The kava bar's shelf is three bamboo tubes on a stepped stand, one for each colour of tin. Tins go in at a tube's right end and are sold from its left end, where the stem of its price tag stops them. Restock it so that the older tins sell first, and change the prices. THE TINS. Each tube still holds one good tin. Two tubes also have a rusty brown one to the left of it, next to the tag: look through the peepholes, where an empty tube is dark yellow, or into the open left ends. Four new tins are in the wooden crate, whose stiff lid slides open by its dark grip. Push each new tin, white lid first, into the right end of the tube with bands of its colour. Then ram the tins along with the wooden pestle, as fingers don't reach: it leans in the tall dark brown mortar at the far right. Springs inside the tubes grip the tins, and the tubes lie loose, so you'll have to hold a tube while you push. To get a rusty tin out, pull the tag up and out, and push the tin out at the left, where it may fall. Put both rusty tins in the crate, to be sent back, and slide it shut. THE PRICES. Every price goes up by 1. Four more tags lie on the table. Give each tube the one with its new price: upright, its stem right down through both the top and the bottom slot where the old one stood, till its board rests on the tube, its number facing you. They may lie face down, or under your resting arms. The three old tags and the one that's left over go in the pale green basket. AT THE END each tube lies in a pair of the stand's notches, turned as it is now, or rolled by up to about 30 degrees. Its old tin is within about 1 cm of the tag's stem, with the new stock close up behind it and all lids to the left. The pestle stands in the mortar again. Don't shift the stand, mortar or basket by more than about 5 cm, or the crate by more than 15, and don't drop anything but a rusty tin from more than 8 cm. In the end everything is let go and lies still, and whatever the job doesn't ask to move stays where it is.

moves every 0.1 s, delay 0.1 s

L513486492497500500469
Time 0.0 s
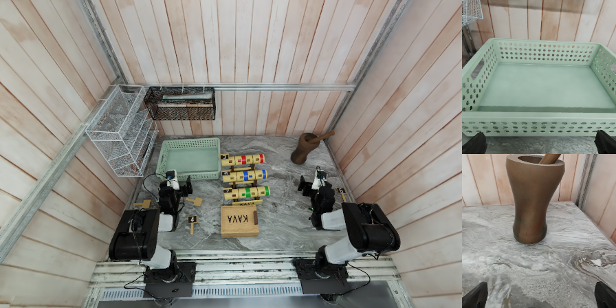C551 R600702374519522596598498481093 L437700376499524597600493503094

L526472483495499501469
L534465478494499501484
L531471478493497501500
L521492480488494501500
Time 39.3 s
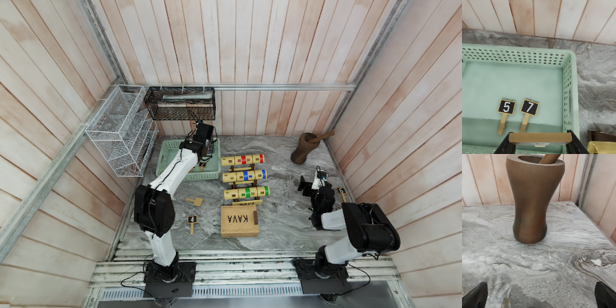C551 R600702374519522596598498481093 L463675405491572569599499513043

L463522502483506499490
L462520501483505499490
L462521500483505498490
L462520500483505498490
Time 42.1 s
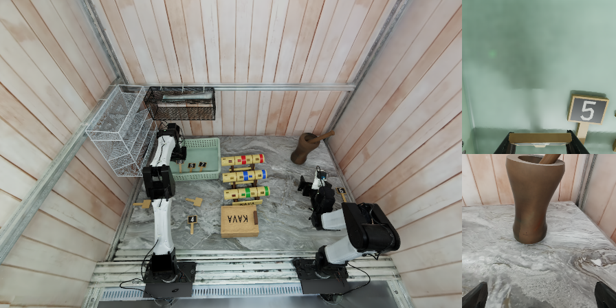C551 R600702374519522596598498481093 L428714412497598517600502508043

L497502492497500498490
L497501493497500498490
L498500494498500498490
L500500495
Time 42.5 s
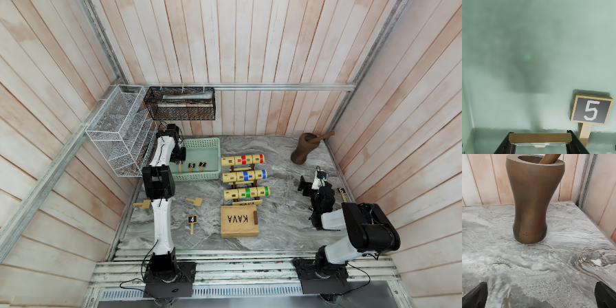C551 R600702374519522596598498481093 L427715412498599516600501509043

L501500496
L502498498
L501498499
L501497500
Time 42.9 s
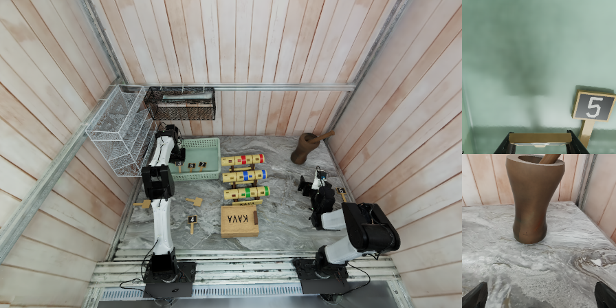C551 R600702374519522596598498481093 L427716411499599514600500509043

L500497501
L500497501
L500497501
L500497501
L500497501
L500497501
R500500500500500500460 L500497501500500500520
R500500500500500500460 L500497501500500500520
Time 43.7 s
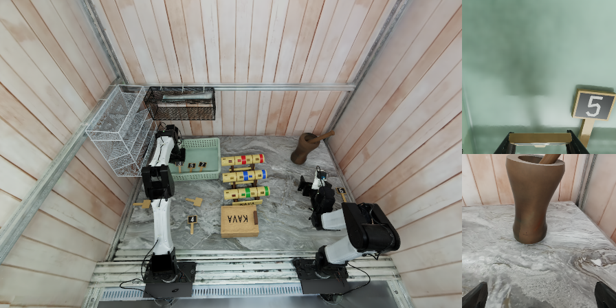C551 R600702374519522596598498481083 L427716410499599514600500508045

R500500500500500500470 L500497501501500500514
R500500500500500500490
R500500500500500500495
hold
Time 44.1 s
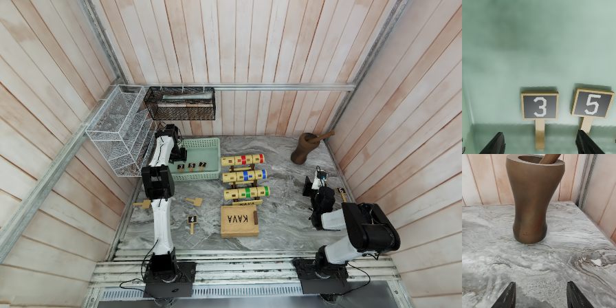C551 R600702374519522596598498481044 L427715410499599514600500508062

hold
hold
R491500494495499500500 L500484501503500501500
R481500488490499501500 L500468502507500501500
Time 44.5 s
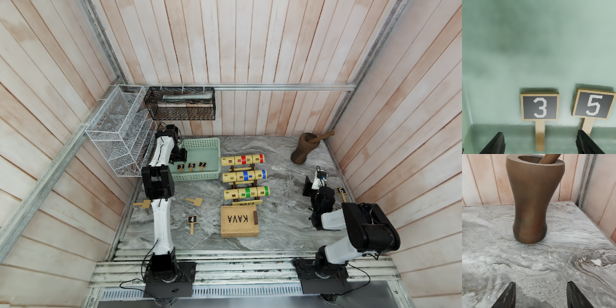C551 R600702373519523596598498481044 L427716410499599514600500508062

R473500484486498501500 L500454502509500501500
R481504486487500501500 L500457501509500501500
R484513485483502501500 L504457498509502501500
R483516482480503501500 L507460494508504500500
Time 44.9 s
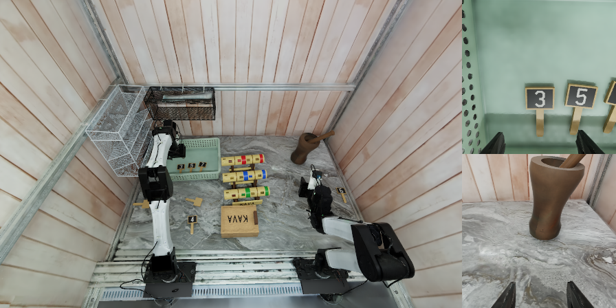C551 R592698370514529595599497486044 L427705411498598522600500508062

R477511480479502501500 L510459491509506500500
R487506485485503501500 L508469496508505500500
R486509481482503500500 L515479489507510499500
R481513476478503500500 L523491482506516499500
